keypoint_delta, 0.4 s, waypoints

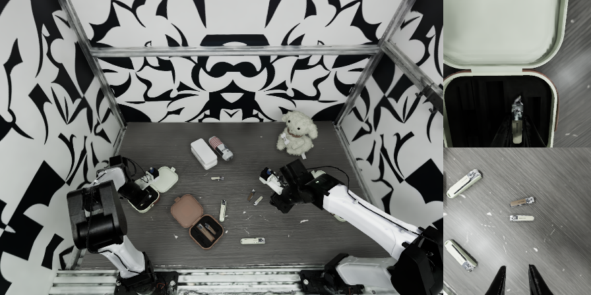R 197 761 369, -30 91 29, 69 0 72, 23. L -307 861 418, 19 97 16, 78 -5 -63, 11. Camera 885, 1 78 63, 100 -1 0

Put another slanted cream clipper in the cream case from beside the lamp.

R484505483501505475494504492 L501493501510499489486500508
